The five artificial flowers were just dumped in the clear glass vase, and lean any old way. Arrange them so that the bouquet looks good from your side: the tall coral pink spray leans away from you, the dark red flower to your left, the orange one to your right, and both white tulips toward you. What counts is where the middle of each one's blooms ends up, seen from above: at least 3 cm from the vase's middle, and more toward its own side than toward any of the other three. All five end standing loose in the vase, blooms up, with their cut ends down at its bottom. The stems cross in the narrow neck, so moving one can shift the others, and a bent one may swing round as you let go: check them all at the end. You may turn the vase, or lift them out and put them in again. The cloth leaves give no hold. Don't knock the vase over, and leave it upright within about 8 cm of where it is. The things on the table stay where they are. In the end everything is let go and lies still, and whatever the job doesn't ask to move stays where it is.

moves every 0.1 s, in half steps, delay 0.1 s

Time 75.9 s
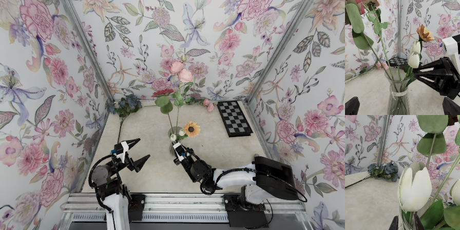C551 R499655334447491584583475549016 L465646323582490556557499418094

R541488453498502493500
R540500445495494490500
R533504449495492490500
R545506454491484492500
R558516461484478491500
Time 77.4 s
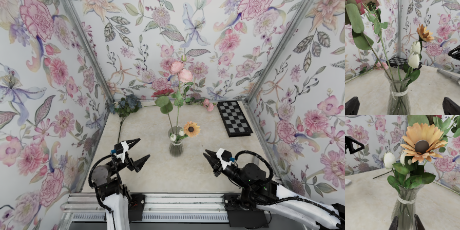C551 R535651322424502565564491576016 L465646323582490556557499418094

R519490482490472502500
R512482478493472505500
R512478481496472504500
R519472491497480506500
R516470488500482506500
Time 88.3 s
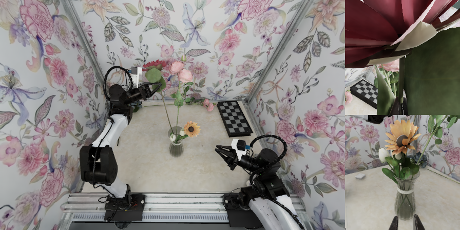C551 R545648324415506552553500585016 L483602380592480534521452415003

L473476505489462506500
L467466497490456505500
L466470496492452503500
L465482500490450505500
L466496504489448503500
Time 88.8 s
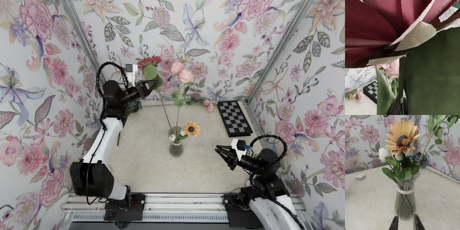C551 R545648324415506552553500585016 L478595377583485553541451423003

L465502503487448505500
L466506499490448505500
L466510496490448505500
L464516494490446505500
L464526494489446503500
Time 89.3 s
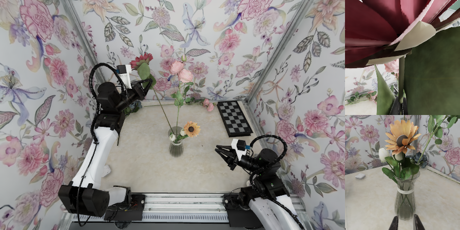C551 R545648324415506552553500585016 L474591373567488573560451436003

L462536495489446503500
L459542495487446502500
L459544492489446500500
L460542488492446500500
L460544485493446499500
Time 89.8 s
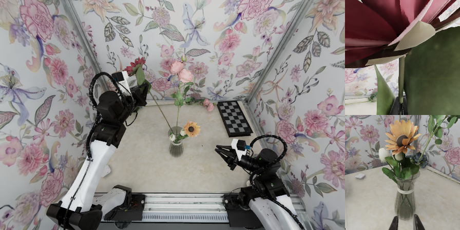C551 R545648324415506552553500585016 L471592367546491589575451456003

L461546483494446500500
L470554483496454499500
L478562483498462496500
L491574492498472496500
L504576498503480494500
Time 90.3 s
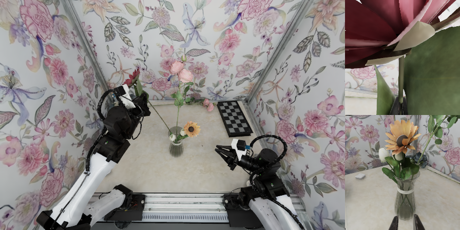C551 R545648324415506552553500585016 L469601361525493597583451475003

L513580504503486497500
L520582505503490497500
L519576503503492497500
L518572501504494496500
L508546500504494496500
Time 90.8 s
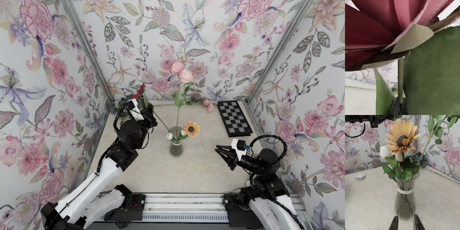C551 R545648324415506552553500585016 L473618361521495598585451479003

L508542500504494496500
L507538501503494497500
L513548501
L510540501
L509538502
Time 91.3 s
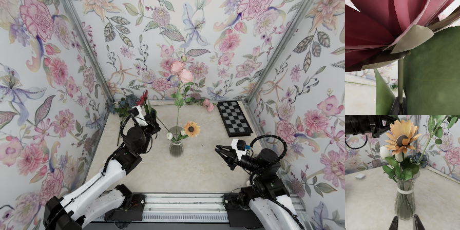C551 R545648324415506552553500585016 L476626360521495598585451479003

L509534502
L509536502500498500500
L509534502
L507532501
L509534502
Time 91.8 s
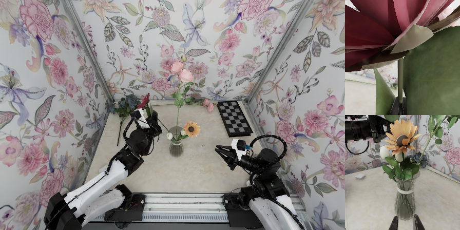C551 R545648324415506552553500585016 L477630360521494598585451479003

L510536501
L507534501
L504528501
L501522501
L501520501
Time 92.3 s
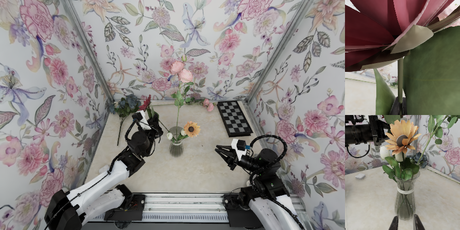C551 R545648324415506552553500585016 L478632360521494598585451479003

L501520501
L501520501
L501518501
L500512500
L499508501
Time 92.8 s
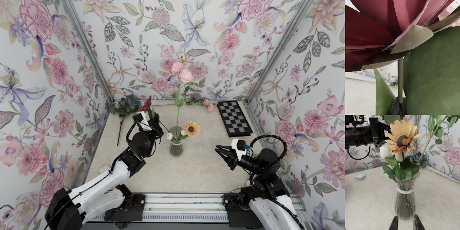C551 R545648324415506552553500585016 L478633360521493598585451479003

L499508501
L499508501
L499508501
L499506501
L500506500
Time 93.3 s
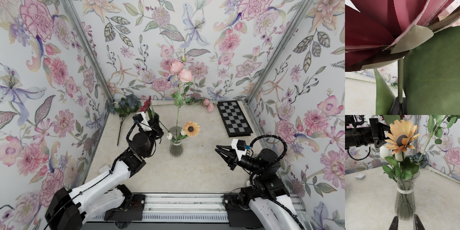C551 R545648324415506552553500585016 L478634360520493598585451480003

L500506500
L500506500
L500504500
L500504500
L500504500
L501504501
L501504501
L503504500
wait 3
L500502500499500501514
L500500500499500501513
L500500500500500500509
L500494500
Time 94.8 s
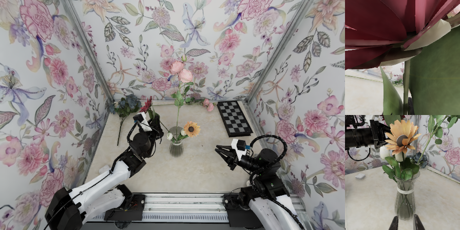C551 R545648324415506552553500585016 L478635360520495598585452481015

L500492500
L500492500
L488492481499500501500
L477490463495500506500
L475484442495508509500
L477478433499514510500
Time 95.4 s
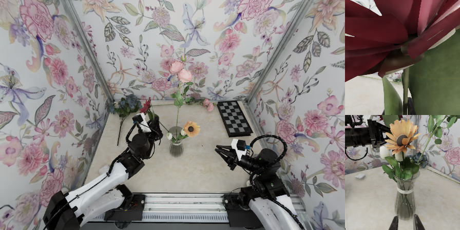C551 R545648324415506552553500585016 L477635357521497598586453480015

L483494438501526517500
L491514445500536527500
L499534450500544533500
L501540452502548537500
L509542449503554535500
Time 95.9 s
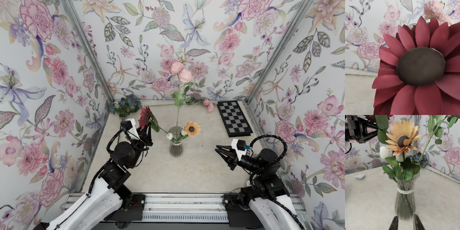C551 R545648324415506552553500585016 L469633345535497594586461467015

L513538441507556534500
L517530437510558531500
L520526434511560529500
L518522433514558526500
L520522431515556525500
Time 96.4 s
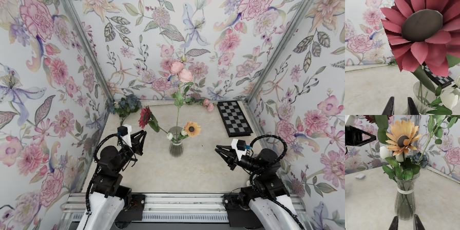C551 R545648324415506552553500585016 L464640339552503585583475450015

L518522430517554523500
L517520431517552523500
L514520434516548521500
L517518437515546519500
L519514444513540515500
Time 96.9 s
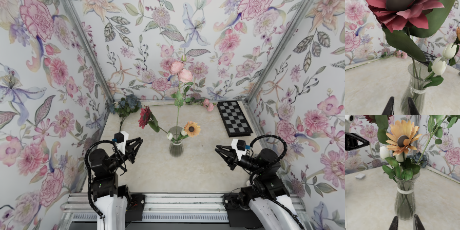C551 R545648324415506552553500585016 L460646330568506573573488433015

L519510450513536512500
L518506457510532509500
L514502464510526507500
L514494467510522507500
L513490468513518507500
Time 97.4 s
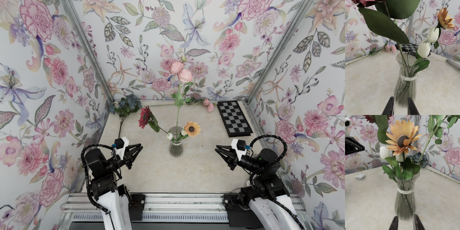C551 R545648324415506552553500585016 L460650325576509564564492424015

L513486468513518507500
L513490471512516505500
L509490476510514504500
L508490477510514501500
L506484481511510500500
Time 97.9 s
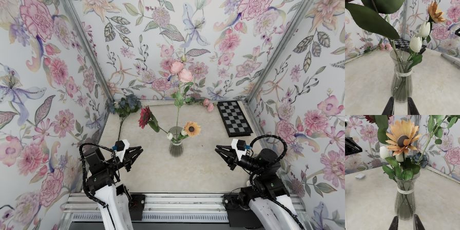C551 R545648324415506552553500585016 L461651323580511560560495420015

L508482483511510500500
L511480483514508499500
L509474484513506498500
L508474488513504495500
L505476491510504495500
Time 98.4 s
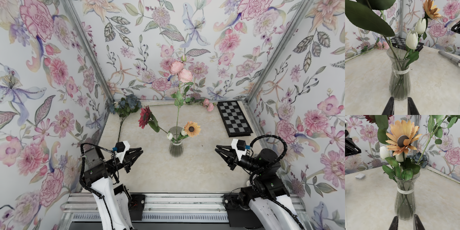C551 R545648324415506552553500585016 L461651321581511557558497419015

L503484494506502497500
L501490499
L500496500
hold
hold
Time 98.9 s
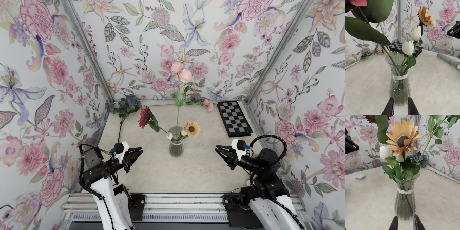C551 R545648324415506552553500585016 L462648321582508557557500418015

hold
L498496509497496497500
L496492513496492496500
L505496507499490499500
L509504502497490500500
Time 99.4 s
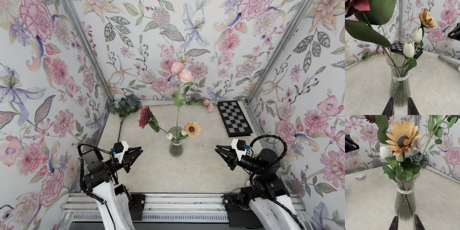C551 R545648324415506552553500585016 L462647320581507558558499419015

L506504508497484500500
L499504516497478500500
L495510523497468500500
L491510527500462503500
L495508526503462503500
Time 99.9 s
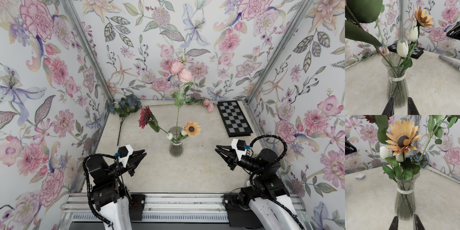C551 R545648324415506552553500585016 L466649318579507561561501421015

L495506526504462504500
L490504529506460503500
L479502538506456503500
L472502545506450500500
L471500547507450498500
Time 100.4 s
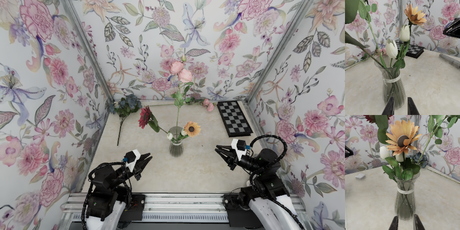C551 R545648324415506552553500585016 L472650314577508563563505422015

L478496539507454498500
L476490541511454497500
L478482542511452494500
L479480543511450491500
L489474542511448488500
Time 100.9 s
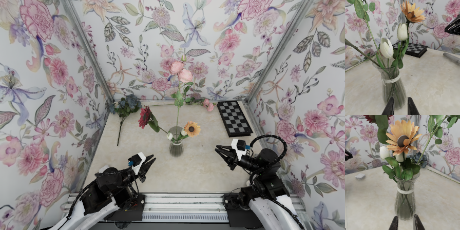C551 R545648324415506552553500585016 L477650313574507567566509426015

L500472538511448485500
L517472535511446485500
L528472531511444485500
L538478532514442488500
L542480534514442491500
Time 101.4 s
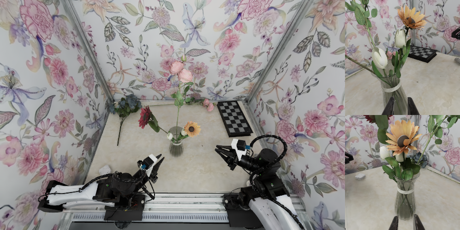C551 R545648324415506552553500585016 L489650314563504577576515437015

L541482538515442492500
L543480539514444491500
L515470530511456485500
L516464536508466483500
L517464543506472484500
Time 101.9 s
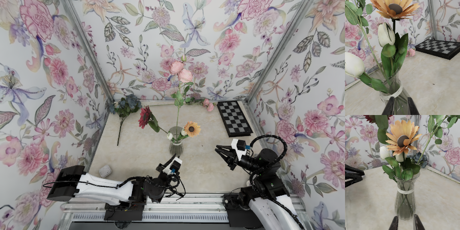C551 R545648324415506552553500585016 L502656318545503589585530456015

L522474544504476490500
L518490549504482496500
L505490551504486496500
L502482554502488491500
L506482538502492491500
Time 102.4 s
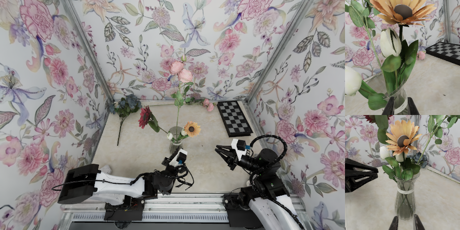C551 R545648324415506552553500585016 L506656328535501594589530467015

L507486528503496494500
L504488525503496494500
L503488527503494494500
L501488525503494494500
L501488523501494493500
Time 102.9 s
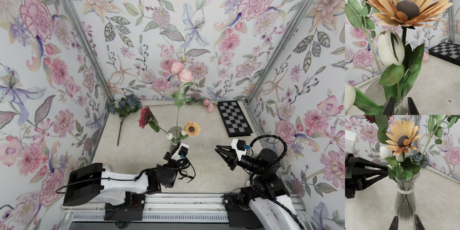C551 R545648324415506552553500585016 L508656334533501594590530468015

L499486521501494493500
L501486520501494493500
L499490518503494494500
L498492514501494496500
L498492509501494493500
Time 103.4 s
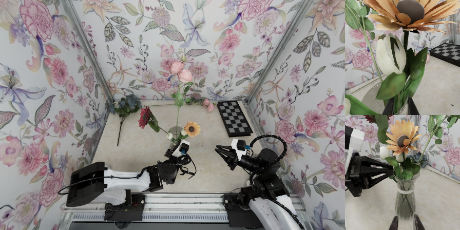C551 R545648324415506552553500585016 L509655338533501594590530468015

L496488504501494493500
L496488504501494493500
L495488506501494493500
L493490505501494493500
L493490505501494493500
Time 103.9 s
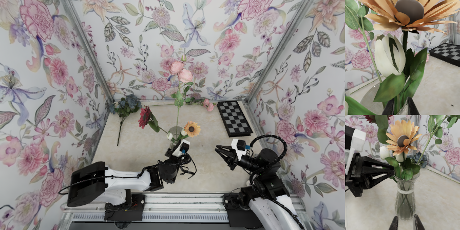C551 R545648324415506552553500585016 L509655338533501594590530468015

L493494505501494496500
L494496503
L494496503
L496498502
hold
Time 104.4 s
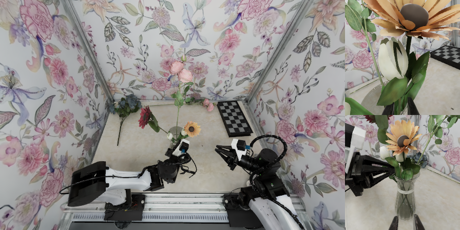C551 R545648324415506552553500585016 L509654338532500595591528469015

hold
hold
hold
hold
L502502510
L501500520
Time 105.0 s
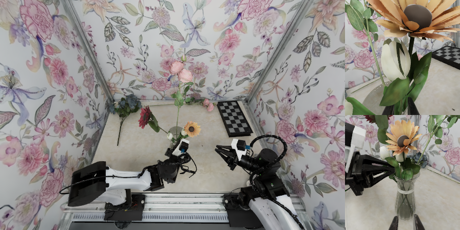C551 R545648324415506552553500585016 L508654339531499595591528470015

L504500525
L509500522
L516502515500506500500
L516502512500508500500
L516500512501508499500
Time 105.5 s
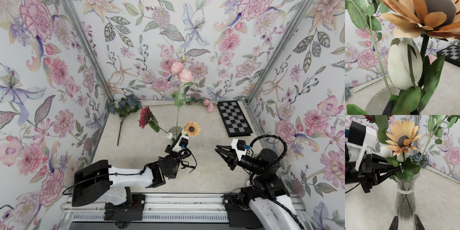C551 R545648325415506552553500585016 L508655344528500596592529474015

L515498514501508499500
L515498511501508499500
L513498504501508499500
L511498500500508497500
L511498497499506499500
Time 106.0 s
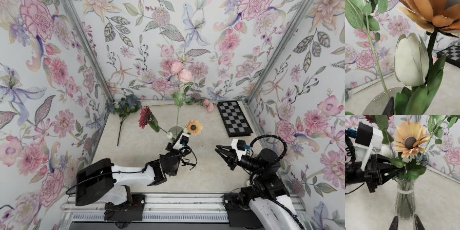C551 R545648325415506552553500585016 L508655346528500596592528473015

L510498498500506500500
L508500497500506500500
L508504497
L506504497
L503504497
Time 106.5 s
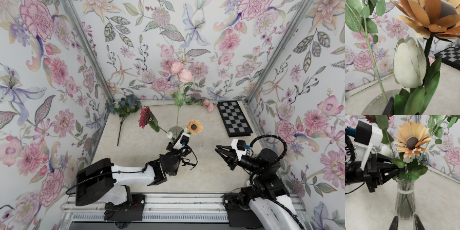C551 R545648325415506552553500585016 L509654346530499595592528471015

hold
L499504499
hold
hold
L499504499
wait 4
L497504500499500501495
L497502500499500501495
L497502500500500500494
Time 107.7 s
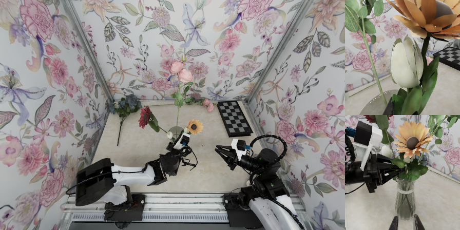C551 R545648324415506552553500585016 L510654346531500595591528470011

L499500499500500500495
L499498499501500499495
L500498500501500499495
L499496501
L499496501
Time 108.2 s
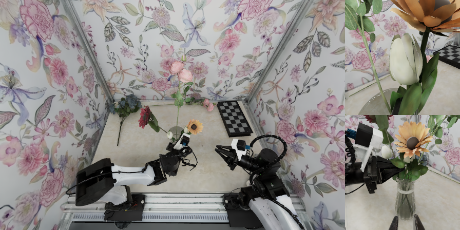C551 R545648324415506552553500585016 L510655346531500595591528470000

L500496500
hold
L491488498495500493506
L483482498488500489500
L479464497488500486500
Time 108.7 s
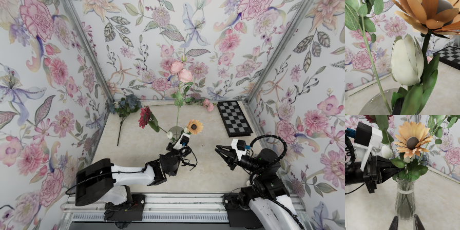C551 R545648324415506552553500585016 L509654346531500595592527470000

L480452498488500486500
L489438500488500489500
L494430500487500493500
L500420500487500496500
L503418500486500501500
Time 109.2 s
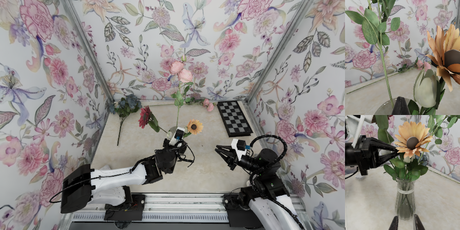C551 R545648324415506552553500585016 L506640345531502595594514469000

L504416498486500503500
L504414496486500503500
L505402494489500500500
L508392494493500496500
L510432495
